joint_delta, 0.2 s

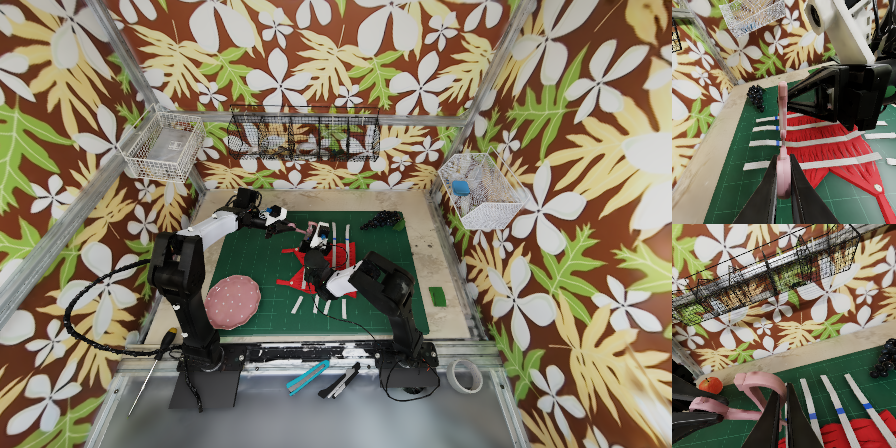R joints 53 114 50 69 55 13, 381 -15 183, 100 -2 3, -1 -95 -31, 9. L joints -11 112 79 -24 68 68, 393 71 175, 1 -95 -33, -97 7 -22, 9. Camera -119 -60 880, 60 -3 -80, -2 -100 2

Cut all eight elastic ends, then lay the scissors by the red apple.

R482519502547483513491 L502515516525508491491
